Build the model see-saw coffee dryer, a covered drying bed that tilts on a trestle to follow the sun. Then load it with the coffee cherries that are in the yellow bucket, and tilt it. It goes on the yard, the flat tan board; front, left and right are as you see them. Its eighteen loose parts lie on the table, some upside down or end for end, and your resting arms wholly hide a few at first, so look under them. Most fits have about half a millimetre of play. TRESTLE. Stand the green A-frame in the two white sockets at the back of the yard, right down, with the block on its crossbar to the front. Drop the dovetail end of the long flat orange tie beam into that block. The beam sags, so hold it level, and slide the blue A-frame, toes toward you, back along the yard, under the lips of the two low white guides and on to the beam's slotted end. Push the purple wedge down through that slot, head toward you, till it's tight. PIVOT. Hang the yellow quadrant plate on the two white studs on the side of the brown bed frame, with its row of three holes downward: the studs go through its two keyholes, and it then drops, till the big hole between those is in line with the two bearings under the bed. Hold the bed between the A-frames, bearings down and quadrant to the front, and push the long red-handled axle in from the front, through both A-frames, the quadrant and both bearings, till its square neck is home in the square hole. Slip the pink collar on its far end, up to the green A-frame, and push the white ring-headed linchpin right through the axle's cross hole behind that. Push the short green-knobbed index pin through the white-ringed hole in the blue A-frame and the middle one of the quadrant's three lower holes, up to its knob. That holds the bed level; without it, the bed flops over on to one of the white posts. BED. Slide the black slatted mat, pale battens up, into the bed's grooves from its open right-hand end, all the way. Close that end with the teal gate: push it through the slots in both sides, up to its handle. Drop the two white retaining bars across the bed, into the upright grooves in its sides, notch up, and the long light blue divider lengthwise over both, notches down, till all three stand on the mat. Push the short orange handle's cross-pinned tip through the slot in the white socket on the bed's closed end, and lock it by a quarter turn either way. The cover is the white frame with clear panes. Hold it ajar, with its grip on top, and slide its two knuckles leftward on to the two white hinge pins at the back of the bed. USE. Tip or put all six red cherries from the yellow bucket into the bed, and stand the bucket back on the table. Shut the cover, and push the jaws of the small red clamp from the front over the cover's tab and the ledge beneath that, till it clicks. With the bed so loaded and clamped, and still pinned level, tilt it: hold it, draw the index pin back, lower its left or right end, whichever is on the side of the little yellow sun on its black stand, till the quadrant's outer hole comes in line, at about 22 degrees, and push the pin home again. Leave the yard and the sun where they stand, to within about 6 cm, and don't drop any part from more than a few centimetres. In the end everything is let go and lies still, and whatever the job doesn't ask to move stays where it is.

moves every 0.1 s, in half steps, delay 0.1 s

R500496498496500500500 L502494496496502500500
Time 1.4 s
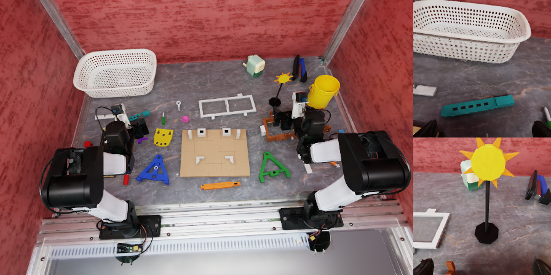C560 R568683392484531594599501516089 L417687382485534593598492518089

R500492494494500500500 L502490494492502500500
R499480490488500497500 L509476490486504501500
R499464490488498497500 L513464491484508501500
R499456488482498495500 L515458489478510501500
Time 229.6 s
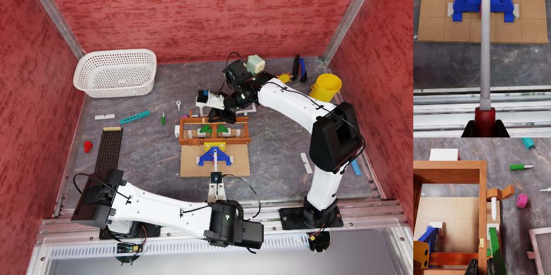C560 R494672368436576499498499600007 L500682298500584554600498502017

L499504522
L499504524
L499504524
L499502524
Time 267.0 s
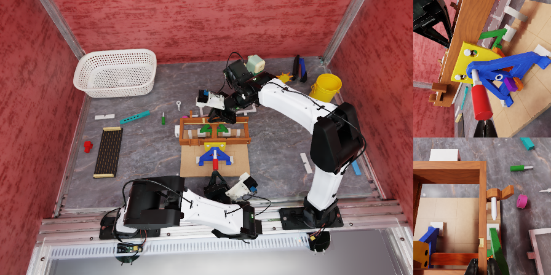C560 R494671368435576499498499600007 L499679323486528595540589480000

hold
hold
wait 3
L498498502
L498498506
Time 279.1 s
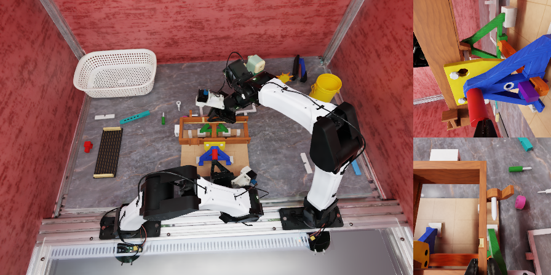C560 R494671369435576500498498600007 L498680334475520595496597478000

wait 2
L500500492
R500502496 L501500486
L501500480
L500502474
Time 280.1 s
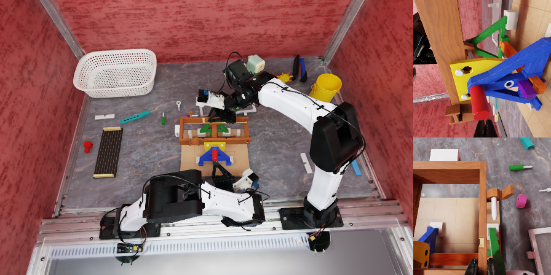C560 R494671369435576500499499600007 L499679330476519595499598480000

L489510451490484469500
L480504459488476459500
L463486480485464449540
L448468495483458443540
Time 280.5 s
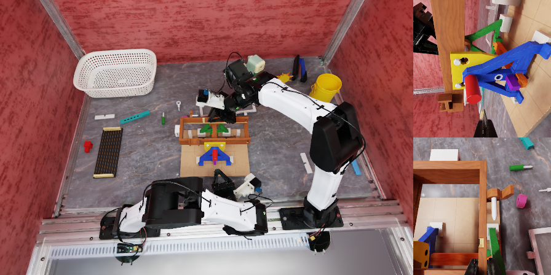C560 R494671369435576500499499600007 L500680325476525594516596479007

L433448508484452439529
L425438520486448437505
L419442521487450443500
L417450521487452449500
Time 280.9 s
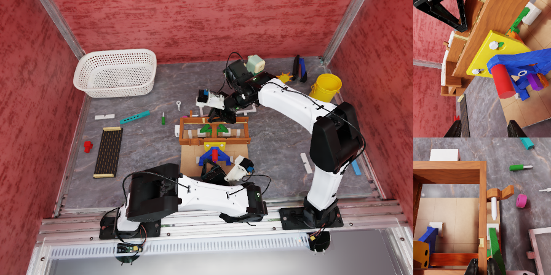C560 R494672369435576500499499600007 L492673329466538586550585482043

L411454519487454453500
L405454518487454455500
L405462510488458461500
L412468505488462465500
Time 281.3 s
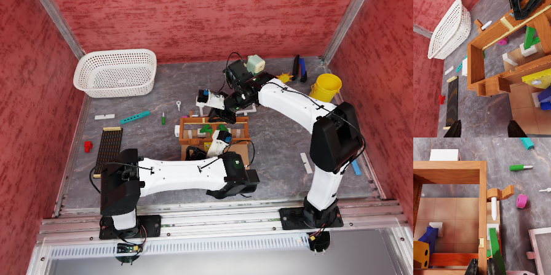C560 R494672369435576500498499600007 L480663336457550575574567497043

L414476499490466469500
L414478497490468471500
L410480495492470469500
L410480493492470469500
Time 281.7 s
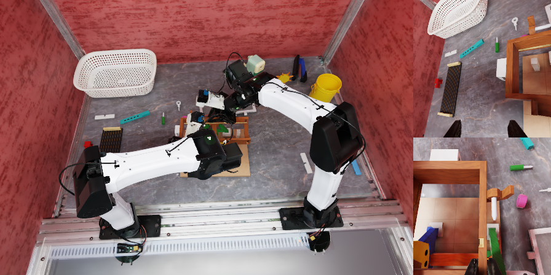C560 R494672369435576499498499600007 L467657339453558567584553513043

L416484493496470464500
L426486498500470458500
L434490502507468450500
L439488510515468443500
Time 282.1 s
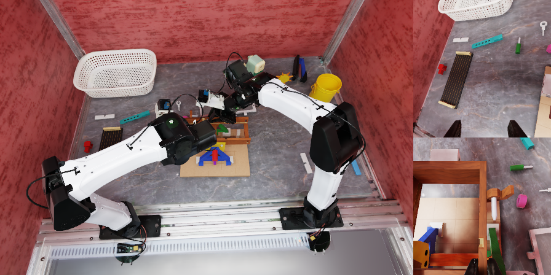C560 R494672368435576499498499600007 L451651341451565559587536532043

L445488515521472443500
L453486519525476443500
L462486526529480450500
L468486532533484454500
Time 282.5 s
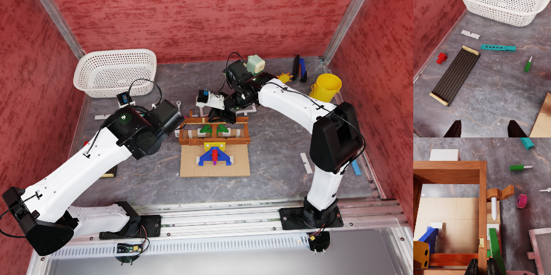C560 R494672368435576499498499600007 L437647343455569557583508555043

L494494528524496467500
L515500521515506477500
L531502518507514484500
L529508514503514488500
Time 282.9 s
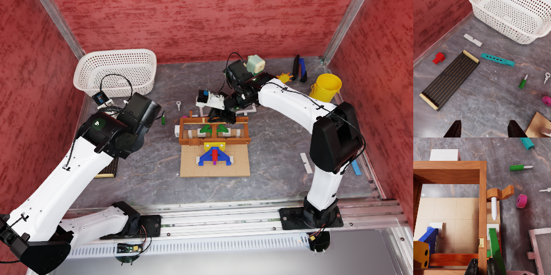C560 R494672368435576499498499600007 L431645345458567561577491563043

L527508510503512490500
L524506507502512492500
L520504505502510494500
L514500503502506494500
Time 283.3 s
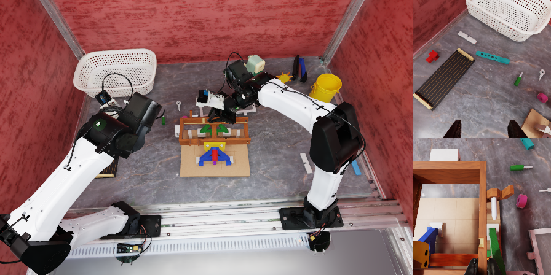C560 R494672368435576499498499600007 L433646346461568562579489561043

L510498503
hold
hold
hold
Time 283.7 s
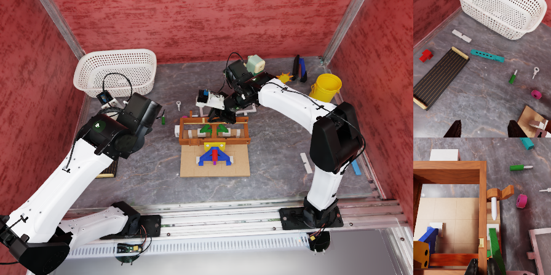C560 R494672368435576499498499600007 L435646347465569564580487559043

hold
R500496502 L477492511510492495500
R500496504502500500493 L459482522523484487500
R500496504 L448476535531482486500
R500496504 L453472543535486486500
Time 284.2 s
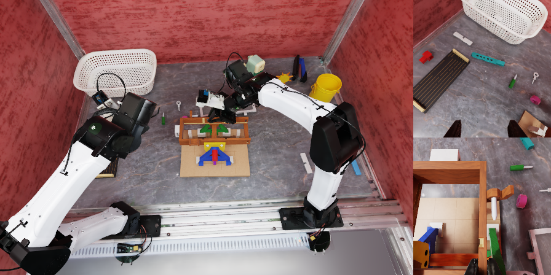C560 R494672368435576499498499600007 L431645348463566565576481562043

R500496502 L467478554533492490500
R500496504 L474484561530498494500
R500496502 L482488565528502500500
R500496502 L486490567528504502500
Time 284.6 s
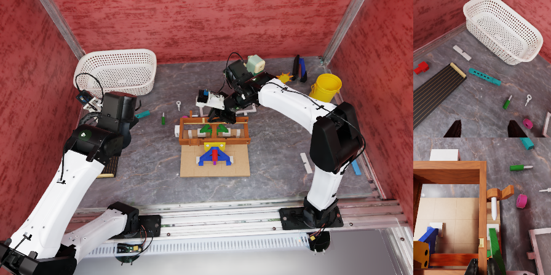C560 R494672368435576499498499600007 L424644354461559571571470564043

R500496502 L492494568526506506500
R500496502 L494498570524508507500
R500496502 L500510572519510509500
R500496502 L502518572515512511500
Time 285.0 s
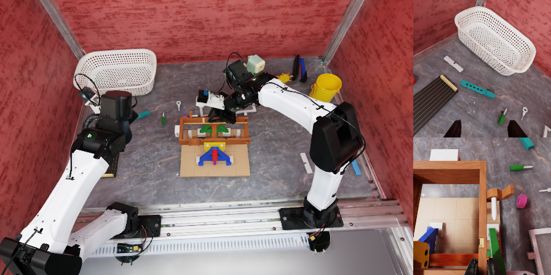C560 R494672368435576499498499600007 L422646361461552576573467560043

R500496502 L510526573513516513500
R500496502 L514530571513518513500
R500496502 L522540567511520515500
R500498502 L526544564511522515500
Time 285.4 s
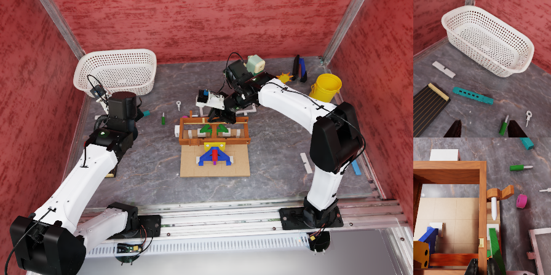C560 R494672368435576500498499600007 L423655371463548579579472554043

L521524549511516511500
L525524544510518509500
R500498502 L532528542509520511500
L530534538508518508500
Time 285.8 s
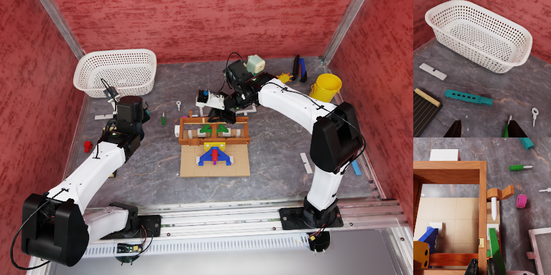C560 R494672369435576500498499600007 L425664377466546582585478547043

L536550530503522510500
L538548528503522510500
L540546528505524510500
L545554525503524510500
